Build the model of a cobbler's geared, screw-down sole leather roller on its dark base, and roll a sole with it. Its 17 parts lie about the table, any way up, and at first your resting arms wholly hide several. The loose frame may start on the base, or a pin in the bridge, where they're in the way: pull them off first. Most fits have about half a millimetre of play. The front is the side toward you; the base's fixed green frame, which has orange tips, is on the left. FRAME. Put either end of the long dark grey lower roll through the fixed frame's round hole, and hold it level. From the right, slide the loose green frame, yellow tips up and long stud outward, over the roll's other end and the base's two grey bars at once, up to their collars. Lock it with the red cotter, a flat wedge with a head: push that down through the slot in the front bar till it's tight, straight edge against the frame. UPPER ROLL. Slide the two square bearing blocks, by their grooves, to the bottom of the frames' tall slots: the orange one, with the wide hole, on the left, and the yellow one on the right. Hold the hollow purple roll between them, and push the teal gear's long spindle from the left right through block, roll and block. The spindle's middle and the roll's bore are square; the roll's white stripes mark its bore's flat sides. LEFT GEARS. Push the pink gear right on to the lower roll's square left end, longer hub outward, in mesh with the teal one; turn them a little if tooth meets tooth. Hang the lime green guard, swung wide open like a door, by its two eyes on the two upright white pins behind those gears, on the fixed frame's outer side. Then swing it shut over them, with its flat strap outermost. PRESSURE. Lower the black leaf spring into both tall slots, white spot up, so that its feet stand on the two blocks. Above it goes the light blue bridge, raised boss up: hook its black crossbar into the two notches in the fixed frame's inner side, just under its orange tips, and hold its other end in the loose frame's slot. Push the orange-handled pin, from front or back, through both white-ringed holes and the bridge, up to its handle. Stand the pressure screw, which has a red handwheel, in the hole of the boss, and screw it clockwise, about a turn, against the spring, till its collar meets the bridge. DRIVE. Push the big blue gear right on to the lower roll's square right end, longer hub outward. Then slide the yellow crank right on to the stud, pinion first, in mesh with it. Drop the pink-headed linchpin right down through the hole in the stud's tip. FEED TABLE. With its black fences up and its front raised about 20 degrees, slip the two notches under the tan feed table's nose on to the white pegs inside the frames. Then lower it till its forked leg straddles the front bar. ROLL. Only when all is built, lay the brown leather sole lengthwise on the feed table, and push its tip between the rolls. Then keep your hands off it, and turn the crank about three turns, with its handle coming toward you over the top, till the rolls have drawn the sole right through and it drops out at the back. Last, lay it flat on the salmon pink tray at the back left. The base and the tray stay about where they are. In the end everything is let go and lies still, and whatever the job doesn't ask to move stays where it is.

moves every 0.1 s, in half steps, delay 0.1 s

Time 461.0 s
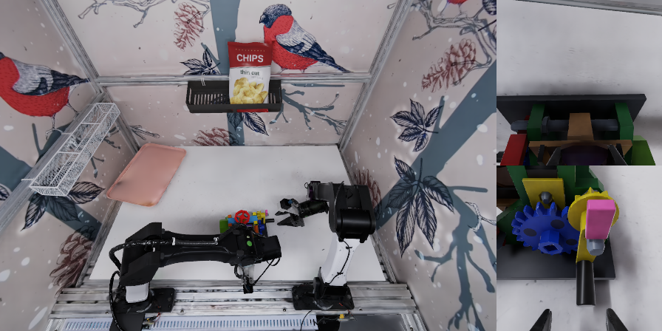C551 R532710352417554490488500599036 L499707318499592539400502492033

L502502517
L503502520
L503502520
L503500515
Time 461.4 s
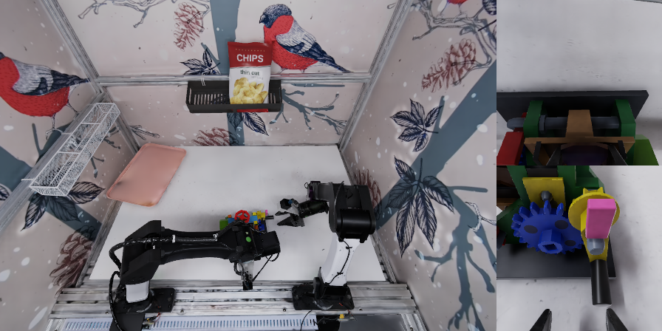C551 R532710352417554490488500599036 L499707320499593538400502492033

L506500510
L505500507
L505500507
L505500507
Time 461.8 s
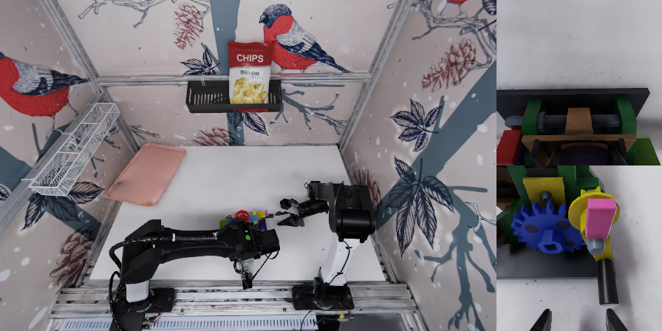C551 R532710352417554490488500599036 L499707320499593537400502492033

L505500507
L506500506
L506500506
L506500506
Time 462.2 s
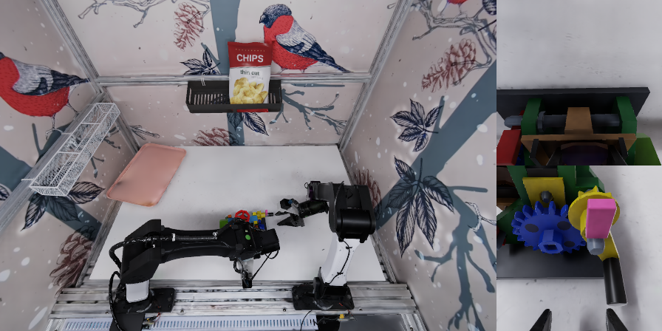C551 R532710352417554490488500599036 L499707321499593538400502492033

L507500504
L505500503
L505500503
L504500502
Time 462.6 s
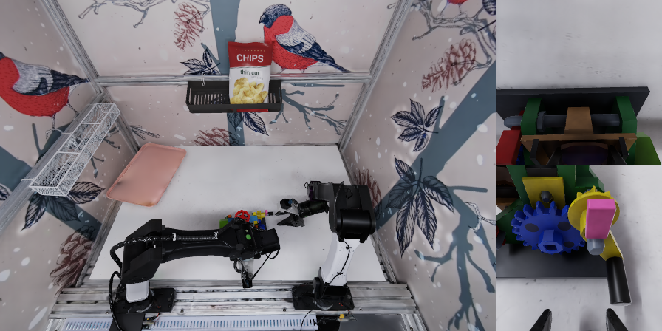C551 R532710352417555490488500599036 L499707321498593537400502492033

L504500502
L502500501500500500514
L500500500500500500506
L500500500500500500505
L497498494
L500476479
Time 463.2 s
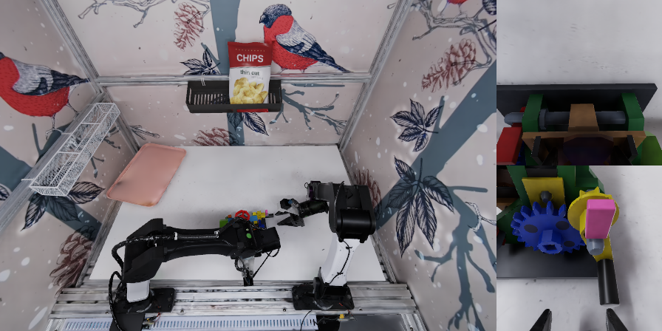C551 R532710352417555490488500599036 L499708323499592539400502492039

L501454469
L499432477494480494500
L491420484490460488500
L481418492486440484500
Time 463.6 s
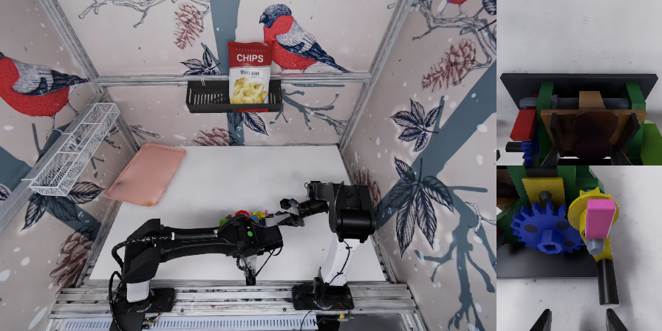C551 R532710352417555490488500599036 L502701323501592540401505489039

L472424494483428482500
L469426499479418480505
L475428500475412478505
L493432510476412474507
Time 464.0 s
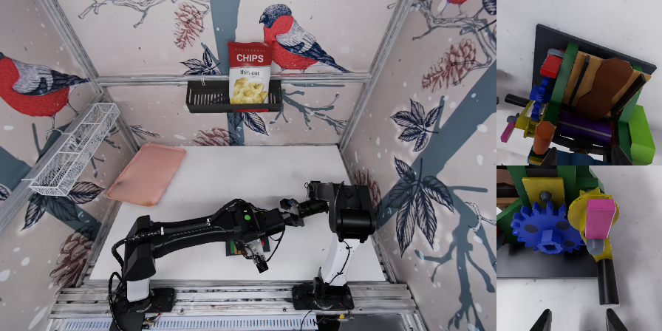C551 R532710352417555490488500599036 L503688326501593538411518458042

L507442517475412471500
L526452532475414466507
L541456542478416461505
L554464556479418455508
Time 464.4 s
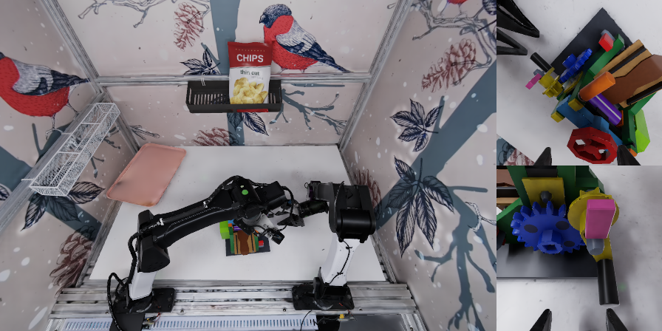C551 R532710352417555490488500599036 L508677335505594534441530425050

L558472565478420452506
L542488561474420455507
L526502557471418457500
L501520541462418464500
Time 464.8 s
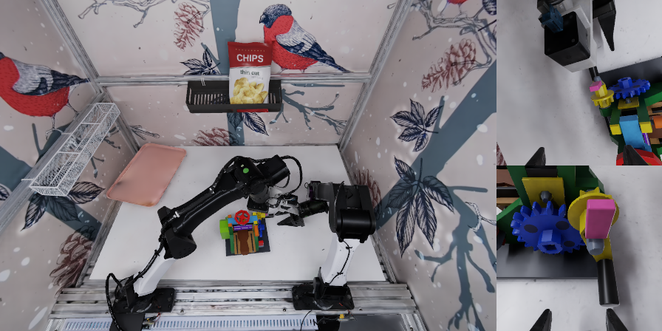C551 R532710352417555490488500599036 L518671351516592534484537408059

L492524537459416467500
L480530525456416472500
L477532522455416474500
L469538511453414477500
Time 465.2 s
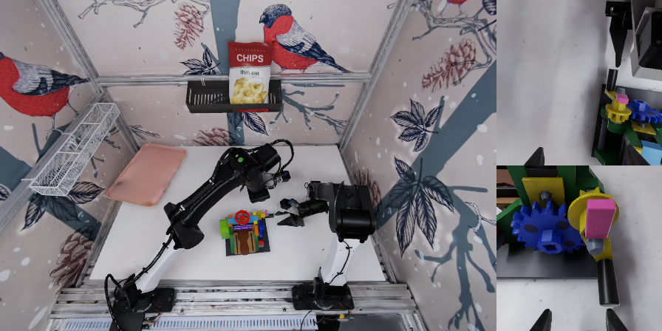C551 R532710352417555490488500599036 L516675362517594529528523407060

L466540505450414478500
L460544499451414481500
L461520497458412478500
L465492497468410474500
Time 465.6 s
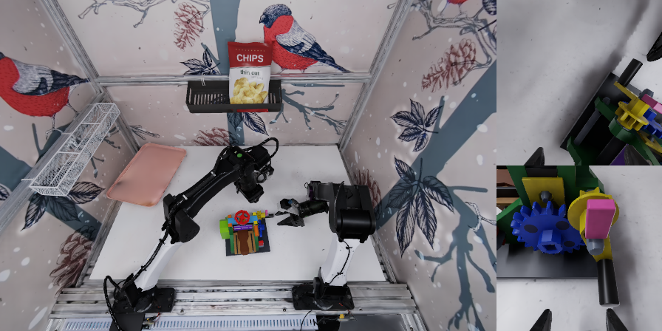C551 R532710352417555490488500599036 L506689365508599511565503424060

L466486496470410475500
L462494487467412480500
L460502486464412483500
R492494519 L463506480466418487500
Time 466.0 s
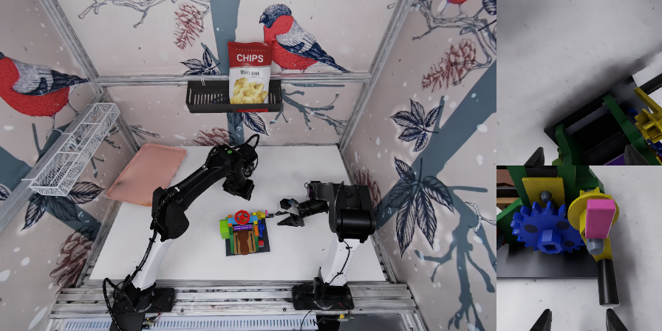C551 R532710352417555490488500599036 L498693367510600500591491460060

R486490535 L467502478468424488500
R488492553 L479490475476438490500
R496502559 L488482476481448488500
R503512538493504501500 L499474477488466489500
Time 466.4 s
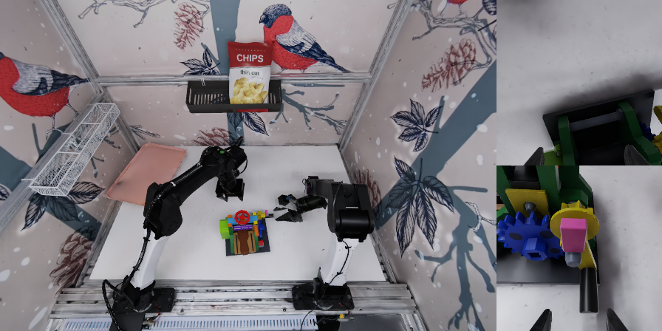C551 R530708357417555492487496599036 L490699368512599490599488496060

R503514515490504502500 L505470478492480489500
R501510503490502502500 L508468481496488491500
R501508503492502503500 L508468481497494492500
R501506503493502501500 L506468480497494492500
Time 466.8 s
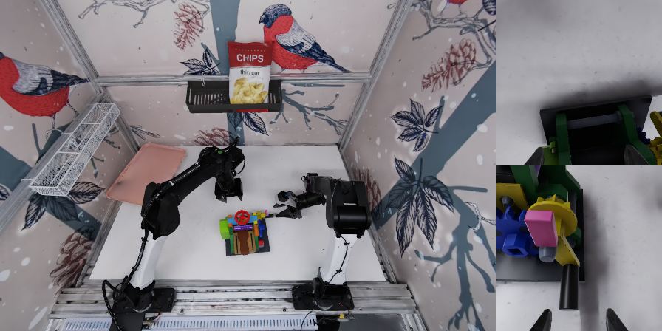C551 R530709360417555492488496599036 L490699367514598488599487506060

R503506504493502501500 L506468480497496492500
R501506503493502501500 L505472482499496493500
R501504503 L503482486
L501498489
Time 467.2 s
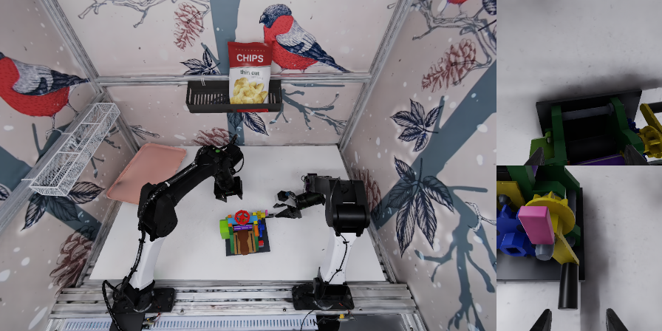C551 R530710361417555491488499599036 L490695366518598489598483509060

L502506496
L501508498
L502508501
L502508501
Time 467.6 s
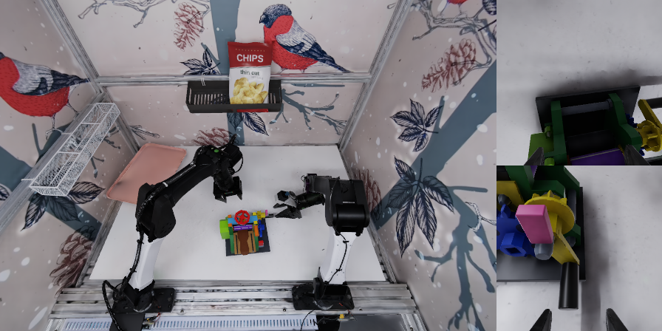C551 R530710361417555490488500599036 L490694365519598489598483509060

L502506501
L500506500
L500506500
L500506500
L500506500
L500506500
L500506500
L500504500
L500504500
L500504500
L500504500
L499504502
R502502492 L499504502
R503506486 L499504502
R498508483
R491510484
R483512489
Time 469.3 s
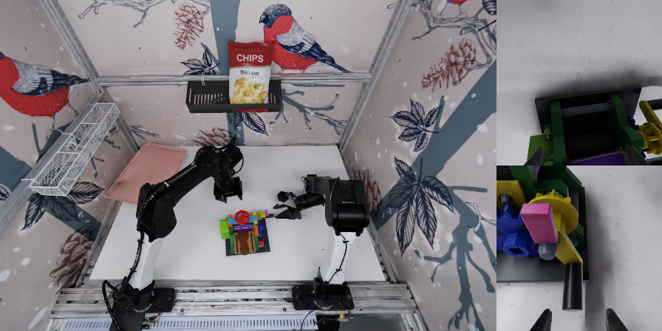C551 R530711359417555490489501599036 L490695365518598488598483509060

R479512493
R480508494
R481508497
R485506499
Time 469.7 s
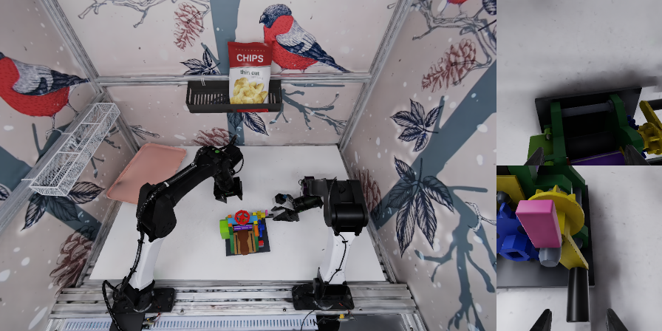C551 R528713359417555490489502599036 L490695365518598488598483509060

R481508497
R482508495
R482508495
R482508495
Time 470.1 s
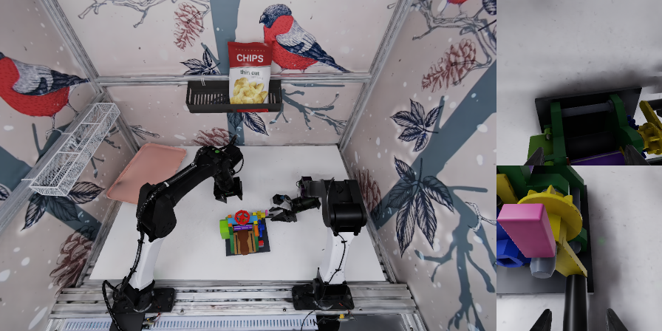C551 R525714359417555490489501599036 L490695365518598488598483509060

R487506495
R491502495
R495500497
R496500495504498502494
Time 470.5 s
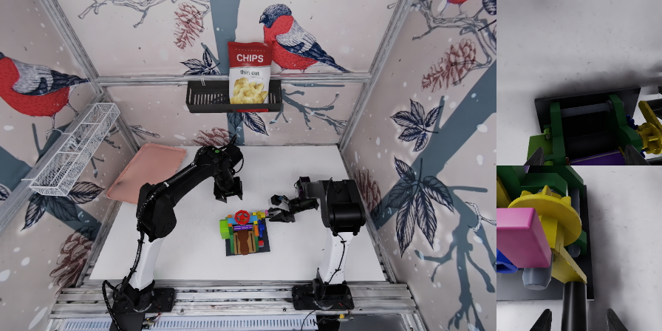C551 R524715359417555490489501599036 L490695365518598488598483509060

R497500494504498502494
R497500494
R497500494
R497498496
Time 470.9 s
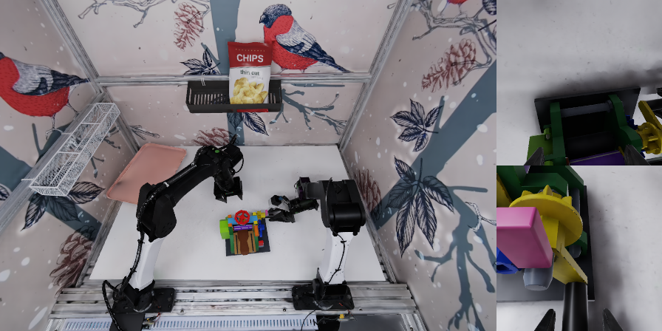C551 R524715358417554490489501599031 L490695365518598488598483509060

hold
R499496502504498500490
R501496503503500499490
R499496502503500499494
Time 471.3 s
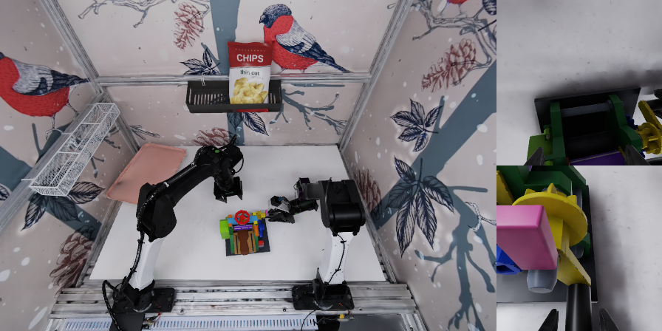C551 R524715358417554490489501599024 L490695365518598488598483509060

R499496502
hold
hold
R503502499498500499479
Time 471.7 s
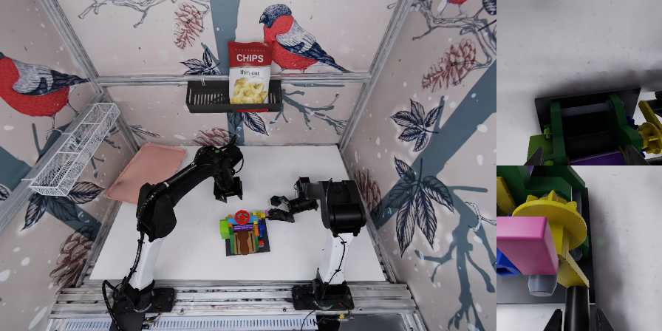C551 R523714358417554491488499599021 L490695365518598488598483509060

R503502499498500499479
R503502499498500499485
R503502499498500499485
R503502499498500499485
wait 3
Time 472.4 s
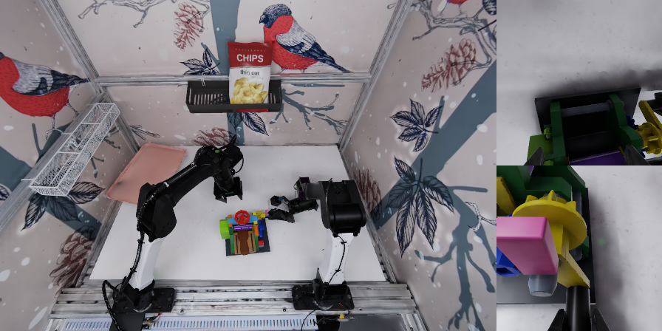C551 R523714358417554491488499599016 L490695365518598488598483509060

hold
hold
hold
hold
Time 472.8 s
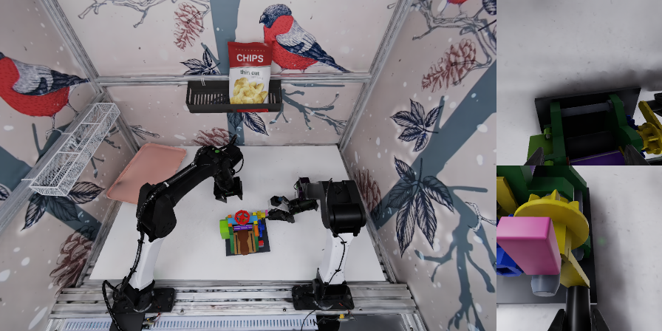C551 R523715358417554490488500599016 L490695365518598488598483509060

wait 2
R499498511
R497496519
R497484532
R496476538
R496456537
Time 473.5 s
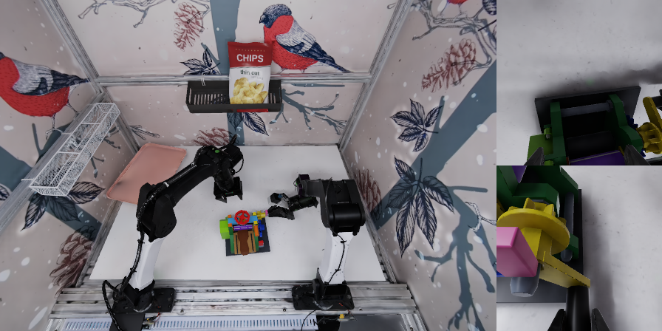C551 R523712362417555491488498599017 L490695365518598488598483509060

R496442534
R499430515
R503422499
R504420475
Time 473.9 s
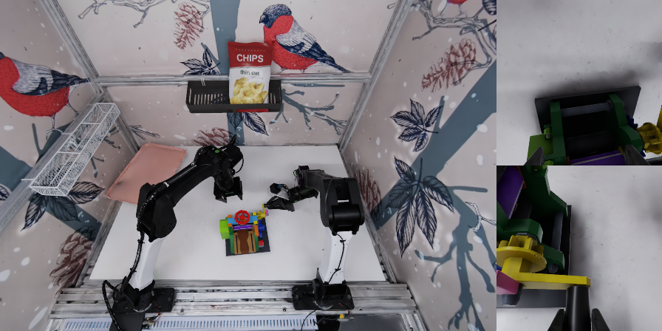C551 R523705366417555489488502599017 L490695365518598488598483509060

R505412453
R506430424
R508454407
R509492405
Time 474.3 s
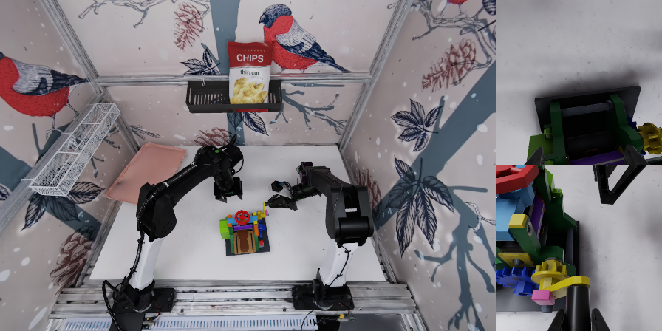C551 R523693360417555491488498599017 L490695365518598488598483509060

R508518407
R508548421
R506566438
R503578468
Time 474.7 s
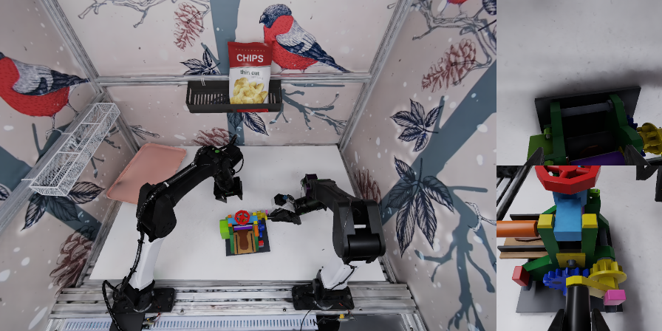C551 R525696345417555489488502599017 L490695365518598488598483509060

R501584489506500501490
R497586514
R496590534
R492570559507500499490
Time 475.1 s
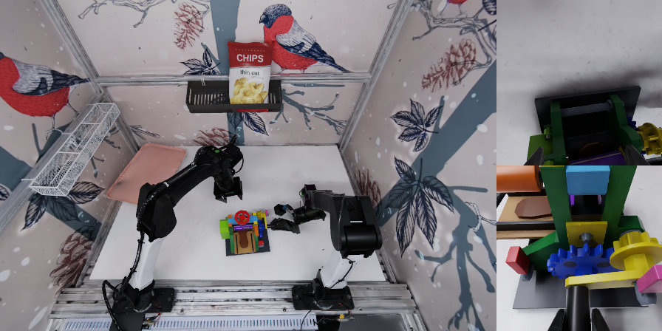C551 R525708344416554489488503599017 L490695365518598488598483509060

R492554575510500498490
R492526588508500497490
R491504595508500497490
R490476587508500497490
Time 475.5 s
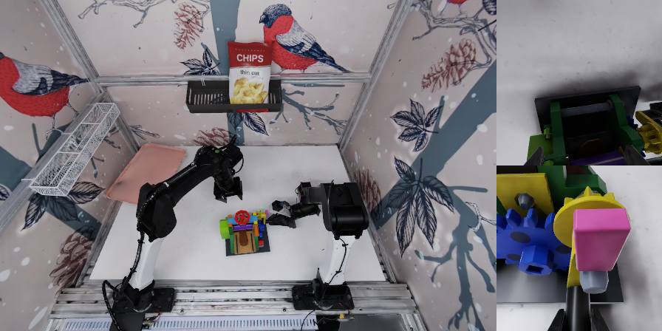C551 R524715354416553489488501599017 L490695365518598488598483509060

R491454572
R495438545
R497428528
R501424503
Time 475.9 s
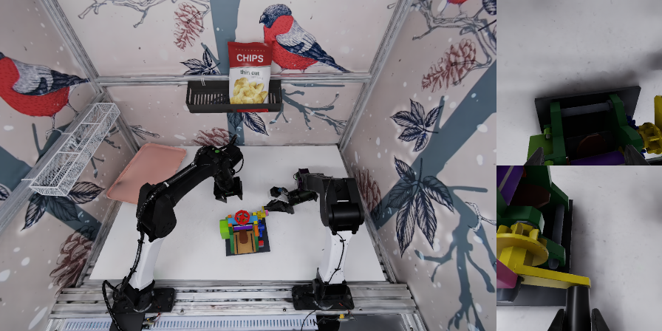C551 R523708365416554490487499599017 L490695365518598488598483509060

R503414486
R505410460
R507414436
R509448414
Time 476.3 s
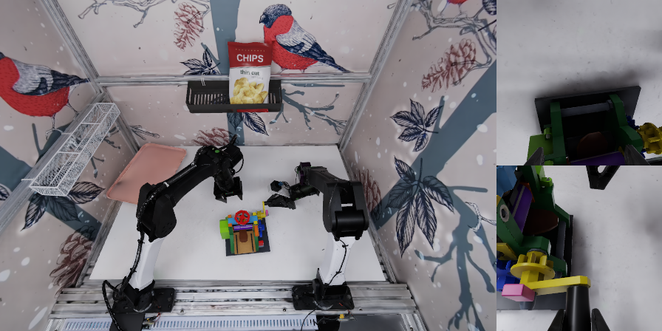C551 R523697363417555491487498599017 L490695365518598488598483509060

R510476404
R508506416
R507524431
R503524461
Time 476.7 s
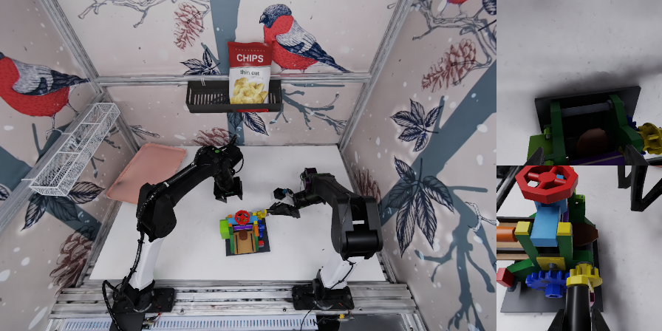C551 R524693351417555491488499599017 L490695365518598488598483509060

R500516482
R500510496
R502508496
R502508496
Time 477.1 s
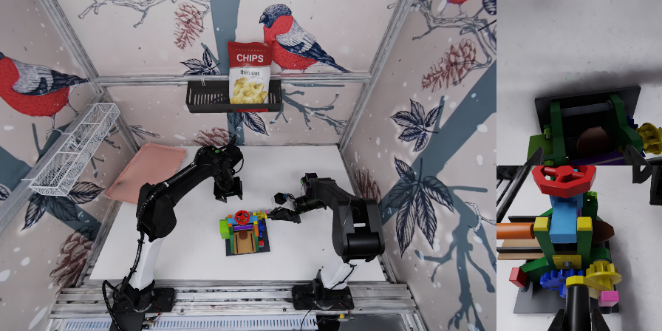C551 R525694348416554489488501599017 L490695365518598488598483509060

R502508496
R501506498
R502506501
R501504503
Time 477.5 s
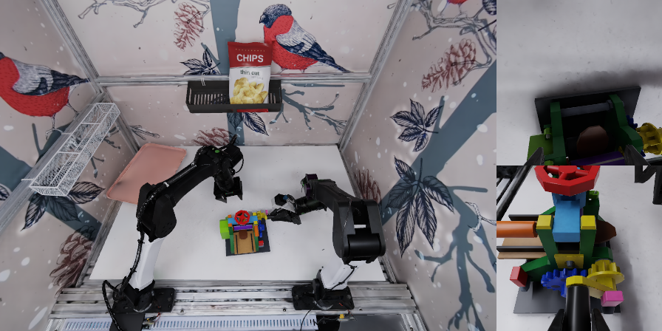C551 R525695347416554490488500599017 L490695365518598488598483509060

R501502503
hold
R501502503
R503502504
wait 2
R501510494
R503516486
R503536477
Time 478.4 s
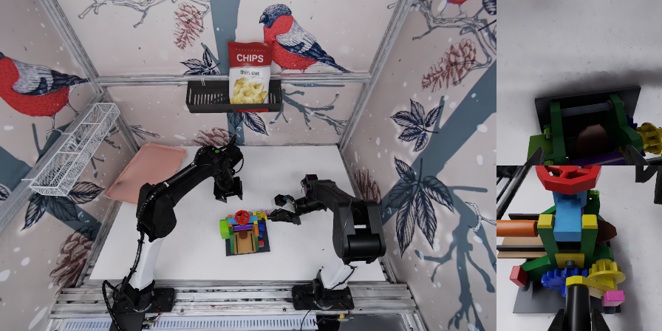C551 R525695346416554490488499599017 L490695365518598488598483509060

R503548472
R502570483
R502582496
R497586523
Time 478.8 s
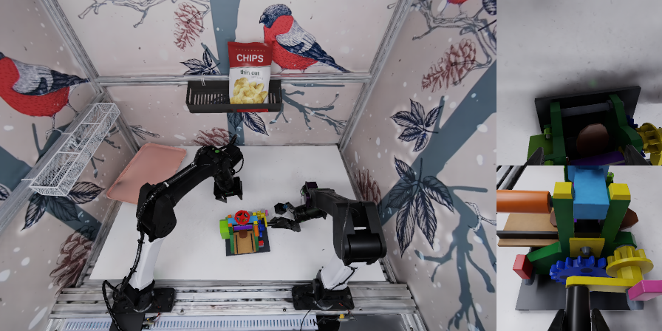C551 R525703343417555491488498599017 L490695365518598488598483509060

R493584548
R491558572
R492536588
R491500590495500497490
